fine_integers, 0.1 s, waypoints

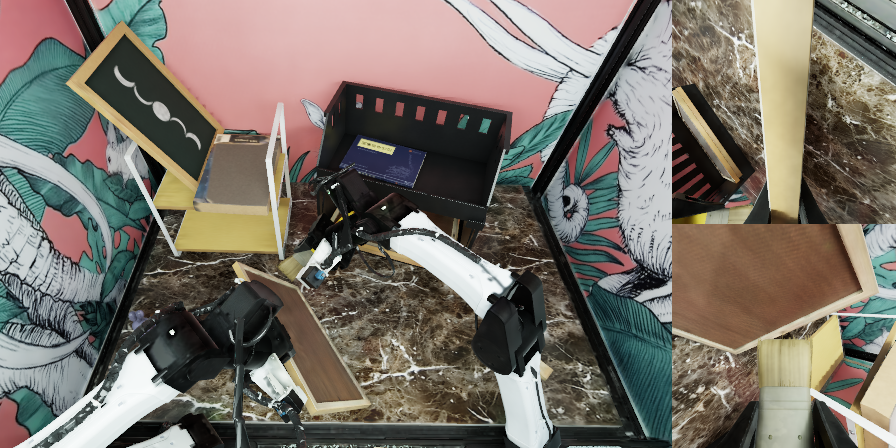R 345 115 206, 9 68 -73, 35 66 66, 37. L 137 138 202, 27 -43 -86, -46 73 -50, 14. Camera -120 52 880, 63 0 -77, 1 -100 0
34533,11484,20577,-5645,-28145,-11371,3706,13718,13830,20168,-7983,27884,-7547,1396

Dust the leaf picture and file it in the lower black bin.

34875,12421,20005,-5943,-28242,-10987,0,14407,13167,19950,-7881,27629,-7963,0
